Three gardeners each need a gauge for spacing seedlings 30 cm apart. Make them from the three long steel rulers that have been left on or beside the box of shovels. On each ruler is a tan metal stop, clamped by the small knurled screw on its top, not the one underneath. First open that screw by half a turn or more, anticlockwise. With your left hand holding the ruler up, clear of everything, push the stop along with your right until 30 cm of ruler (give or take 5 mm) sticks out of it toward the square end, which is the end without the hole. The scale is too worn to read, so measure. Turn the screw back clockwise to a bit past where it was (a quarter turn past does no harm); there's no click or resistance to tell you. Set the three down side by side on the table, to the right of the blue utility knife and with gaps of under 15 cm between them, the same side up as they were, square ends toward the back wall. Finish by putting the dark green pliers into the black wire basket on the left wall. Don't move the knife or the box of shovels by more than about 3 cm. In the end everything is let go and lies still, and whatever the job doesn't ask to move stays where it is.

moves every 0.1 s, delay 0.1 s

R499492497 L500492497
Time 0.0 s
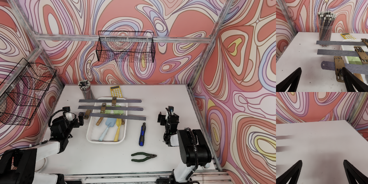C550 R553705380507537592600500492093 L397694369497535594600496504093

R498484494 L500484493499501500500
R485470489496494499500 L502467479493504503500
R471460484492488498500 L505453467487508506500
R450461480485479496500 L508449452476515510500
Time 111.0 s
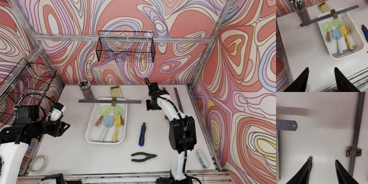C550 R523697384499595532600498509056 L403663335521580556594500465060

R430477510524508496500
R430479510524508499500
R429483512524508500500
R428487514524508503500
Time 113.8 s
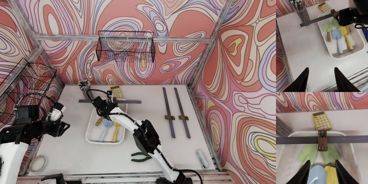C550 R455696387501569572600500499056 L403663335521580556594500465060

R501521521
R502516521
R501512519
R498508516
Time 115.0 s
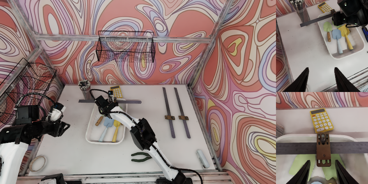C550 R455705396502570571600498499056 L403663335521580556594500465060

R501503503
R501503502
R499502500
R498502499
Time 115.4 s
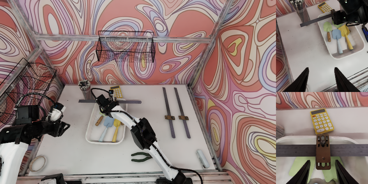C550 R455706397501571571600499500056 L403663335521580556594500465060

R499500499
hold
R499498500
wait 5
R501499500500501500460
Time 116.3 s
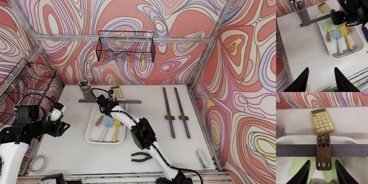C550 R455706397500571570600500500056 L403663335521580556594500465060

R501499499500500500460
R501500499500501500462
R501501500500501500470
R501498500500501500470
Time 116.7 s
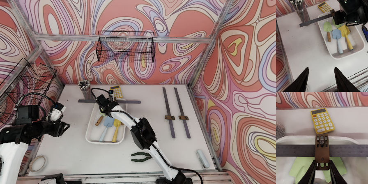C550 R455706397500571570600500500031 L403663335521580556594500465060

R501495500500500500470
R501488496
R500481492
R500473484
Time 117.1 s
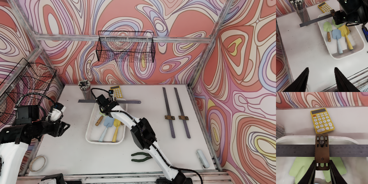C550 R455706397500571570600500500031 L403663335521580556594500465060

R502464477
R503456469
R503450465
R512450468505501502490
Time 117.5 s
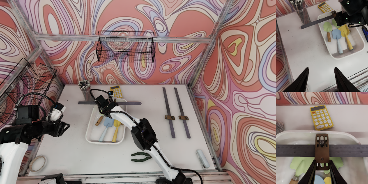C550 R455704391501574568600497501031 L403663335521580556594500465060

R522452472507502503490
R533457477509503504490
R535458484511503506490
R535459487512502508490
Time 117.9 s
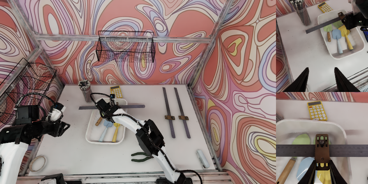C550 R463699380503575566600494502031 L403663335521580556594500465060

R534460488513502508490
R535461489513502508490
R537462489513502508490
R541467487513501507490 L510504502502502495482
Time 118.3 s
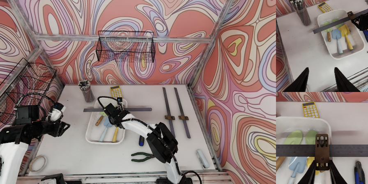C550 R475696373501572569600497502031 L403663335521580556594500465060

R545470484513501507490 L519507505504505489482
R549475481513500507490 L539516510507512478490
R551478479513500507490 L555522515509517469500
R552481478513500507490 L568524519509523462500
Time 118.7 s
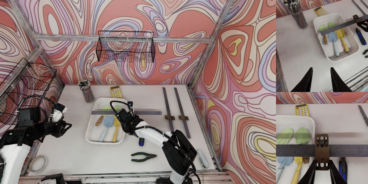C550 R492694365500569573600498501031 L409666336533574558591491460042

R550483477513499508490 L575518521510527459500
R549485477513498508490 L577512524510531458500
R548486476512497508490 L577510523509533458500
R547487476512497507490 L577507521507537460500
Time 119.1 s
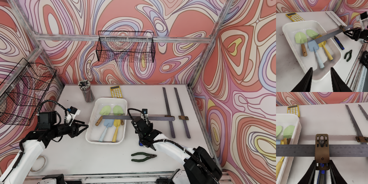C550 R512695355500564577600501500031 L429678342571553547570460440042

R547489476512497507490 L575505517506539462500
R539491479511496506490 L564500513507537468500
R531492483509495505490 L553496507507533473500
R514491491507494504490 L534484504509523481500
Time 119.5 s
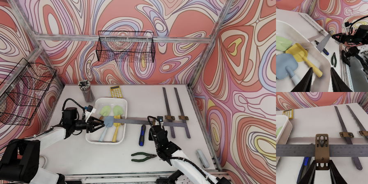C550 R530695347498559581600506498031 L450687349595524518529440426042

R502492496506494503490 L520482500509515488500
R495495499504495502490 L509485496506509493500
R495497499503496501490 L505493496503506496500
R496495500504498502490 L505499495501504498500
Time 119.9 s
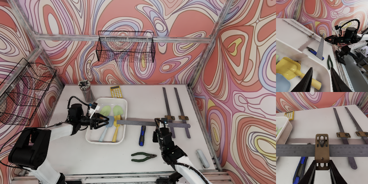C550 R534694346496557582600507500031 L456683351599511506511444418042

R497494501504498502490 L504502496499503499500
R497494501504498502490 L504503496
R497493501504498502490 L504504496
R497492502504499502490 L502504498
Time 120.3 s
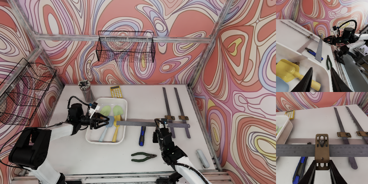C550 R533695345495556582600507502031 L457682350599510504509444417042

R498494502503500502490 L501502499
R499497502
hold
hold
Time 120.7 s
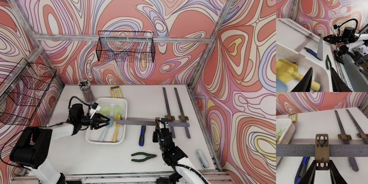C550 R533693346493554584600508502031 L457683350599510503508444418042

hold
hold
L503501500492499500500
L505502501485499500500
L511503502468498500500
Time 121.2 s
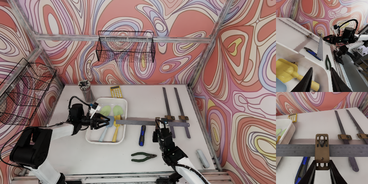C550 R533693346493553584600509503031 L458683350600509503508441420042

L514505503454496501500
L518504504448495502500
L520502506448494502500
L523501508462494502500
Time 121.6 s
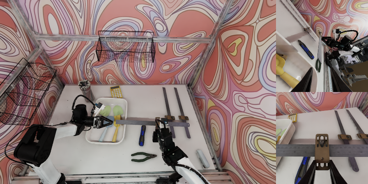C550 R533693346493553584600509502031 L462685349600509499508414450042

L526501509474494501500
L524500509486494501500
L522498509494495500500
L515497510498495500500
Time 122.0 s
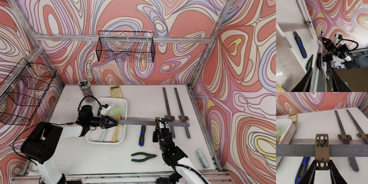C550 R533693346493553584600509502031 L471686349599510497509403477042

L509497510501495500500
L504497509501495500500
L502498508502496500500
L501498507502497500500
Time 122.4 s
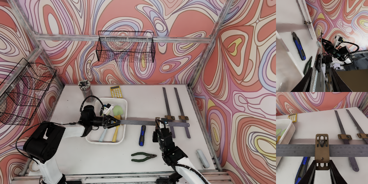C550 R533693346493554584600509502031 L473686350600510499509403479042

L501498507502497500500
L501499506502497500500
L501499505
L501500503
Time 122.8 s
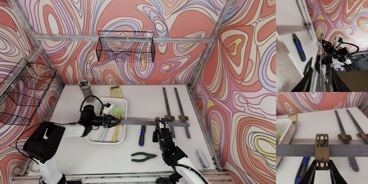C550 R533693346493554584600509502031 L473686351600510501510403478042

L500500502
hold
hold
L500500500500500500460
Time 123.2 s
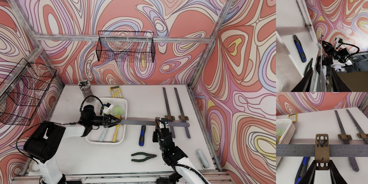C550 R533693346493554584600509502031 L474686351599510502510403478042

L499500500500500500460
L500500500500500500480
hold
hold
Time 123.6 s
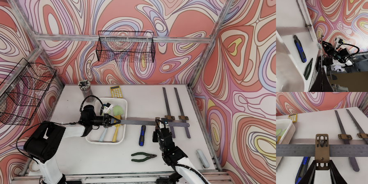C550 R533693346493554584600509502031 L474686351599510502510403478002

L499499499
R500500499500500499522 L499499499
R500500499500500499522
R501495498500500499520
R502490497
R503480496499501501500
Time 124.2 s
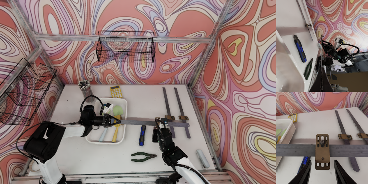C550 R533693346493554584600509502052 L474686351599510502510403478002

R503471495498503503500
R503472499490511514480
R504482501482519524480
R504496504473530535488
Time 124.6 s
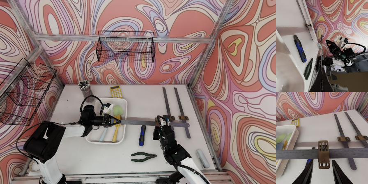C550 R533682346493553584599516498038 L474686351599510502510403478002

R503509504466538543500
R502513502463546546500
R501512499463552547500
R500507498464558545500
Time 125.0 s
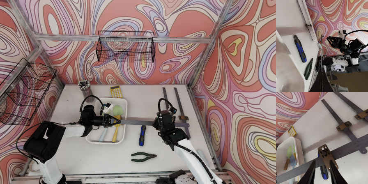C550 R533681352496574567579544456032 L474686351599510502510403478002

R500508496463562543500
R501509493462564538500
R501509490462564534500
R501508486468552525500
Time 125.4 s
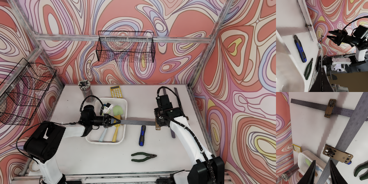C550 R532680358495590544520544412032 L474686351599510502510403478002

R501507482474539518500
R501507479481524511500
R502505481486514506500
R502505484489508503500
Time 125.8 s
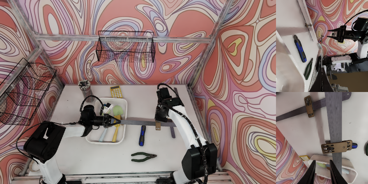C550 R532681358491595529480527406032 L474686351599510502510403478002

R503505488491505502500
R503504490493503501500
R503504491494502501500
R502503492495501500500
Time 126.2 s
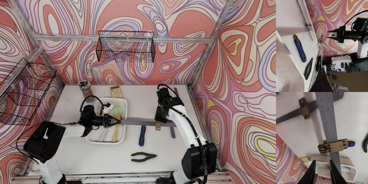C550 R532681356491596525475522406032 L474686351599510502510403478002

R501502494496501500500
R501501497
hold
hold
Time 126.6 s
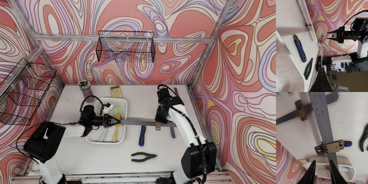C550 R533682355491597521474518405032 L474686351599510502510403478002

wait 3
R500502501
R501504501
R501509501
R502514501
R502517500
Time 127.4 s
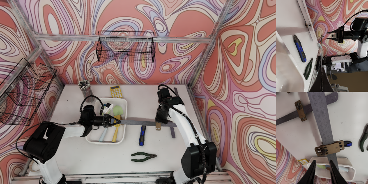C550 R533682355491597521474518405032 L474686351599510502510403478002

R502517500501500500500
R500514502
R500511503
R500507503
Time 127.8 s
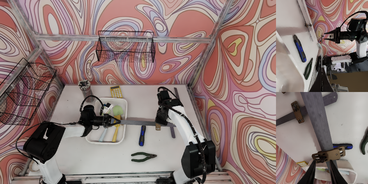C550 R533687355491598520473517405032 L474686351599510502510403478002

R500505502
R500505500
R500505499
R500505498
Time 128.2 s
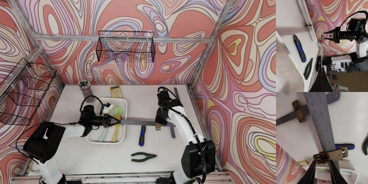C550 R533687356491597522473519406032 L474686351599510502510403478002

R500504498
hold
hold
R500498500
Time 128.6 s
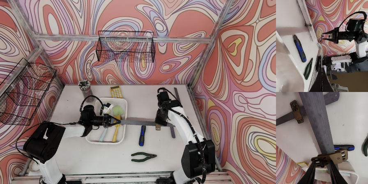C550 R533689355491597521473518405032 L474686351599510502510403478002

R500498500
R500498499
R500498499
hold
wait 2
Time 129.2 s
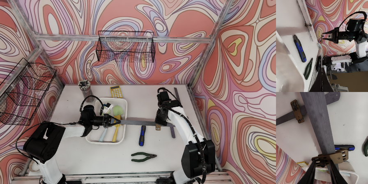C550 R533689355491597522474519405032 L474686351599510502510403478002

hold
hold
hold
R500500499500500500468
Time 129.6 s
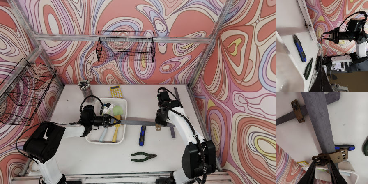C550 R533689355491597522474519405032 L474686351599510502510403478002

R500500499500500500468
R500500500500500500487
R500500500500500500493
R500500500501490498493
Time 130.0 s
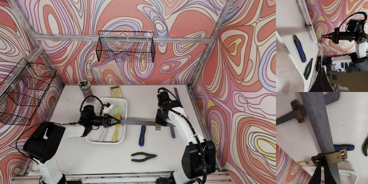C550 R533689355491597522474519405008 L474686351599510502510403478002

R500500500502480495493
R500500500503459491493
R500500500505442487493
R500500500506428483493
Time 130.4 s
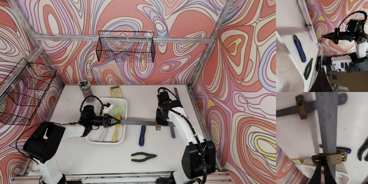C550 R533689355491597522497522402008 L474686351599510502510403478002

R500500500507420481493
R500500500507415480493
R500500500507413480493
R500500500507412480493
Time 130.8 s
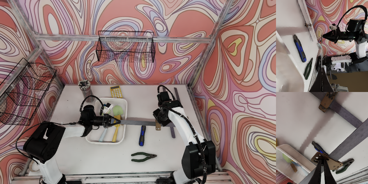C550 R533689355491597522566522429008 L474686351599510502510403478002

R500500500507412480493
R500500500507412480493
R500500500507412480493
R500500500507412480493
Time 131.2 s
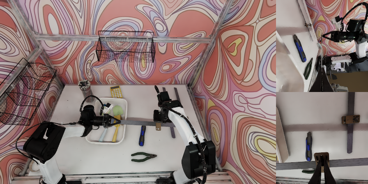C550 R533689355491597522600508504008 L474686351599510502510403478002

R500500500507412479493
R500500500508412479493
R500500500508411480493
R501500501507421482493
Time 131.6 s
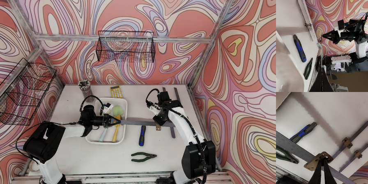C550 R533689355491597522563488577008 L474686351599510502510403478002

R500500501506432484493
R501500501504453489493
R501500501503471493493
R501500501501485496493
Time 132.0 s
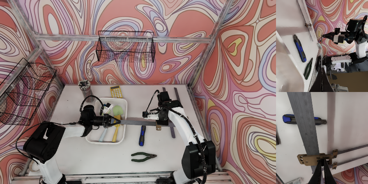C550 R533689355491597522504478597008 L474686351599510502510403478002

R501500501501492498493
R501500501500496499493
hold
hold
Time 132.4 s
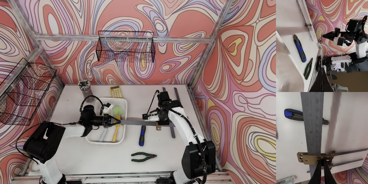C550 R533689355491597522494477597008 L474686351599510502510403478002

R501500501500501500514
R501499501500501500510
R501498500500501500507
R499497500
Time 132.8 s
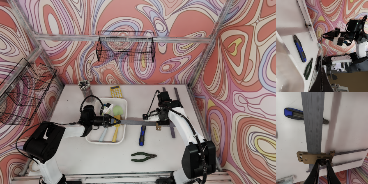C550 R534689355491597522493477597018 L474686351599510502510403478002

R499494499500504501500
R499491499500506502500
R499490501499523506540
R499489503498539509540
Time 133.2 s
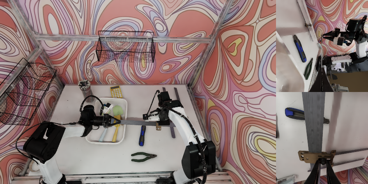C550 R534688355492597521497478598026 L474686351599510502510403477002

R498491504496558513528
R498493505495570516508
R498496505493577518500
R498498505493580519500
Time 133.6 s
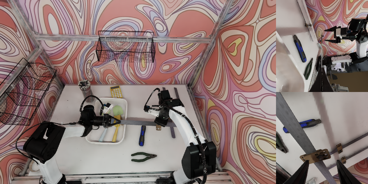C550 R534686355492597522546484587063 L474686351599510502510403477002

R498501506493574518500
R498504506493568517500
R497506506494556514500
R496506506496546512500
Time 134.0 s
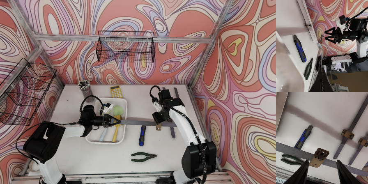C550 R535685356492597522592499538063 L474686351599510502510403477002

R495508507497533509500
R495511507498523506500
R495514508499514504500
R495517508499508503500
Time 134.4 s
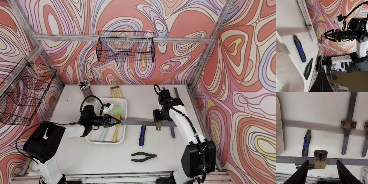C550 R535686356492597521600506507063 L474686351599510502510403478002

R495517506499505502500
R495516506500503502500
R495512506
R495509506
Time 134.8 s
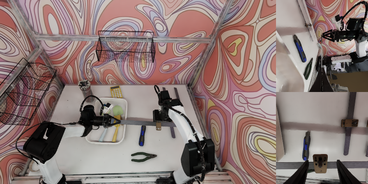C550 R534689357492597521600507502063 L474686351599510502510403478002

R495507506
R495507505
R495507504
R495507504
